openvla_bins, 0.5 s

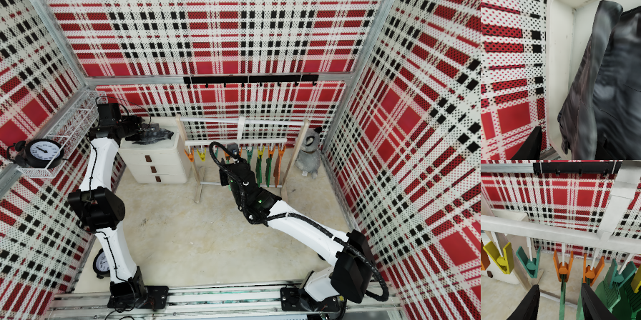R -38 0 733, -27 -59 76, 96 -20 18, 41. L -427 -151 904, 13 -29 95, 3 96 29, 36. Camera 885, 0 -67 -75

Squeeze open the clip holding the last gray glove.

128 128 128 128 128 128 119 128 128 127 128 128 128 101
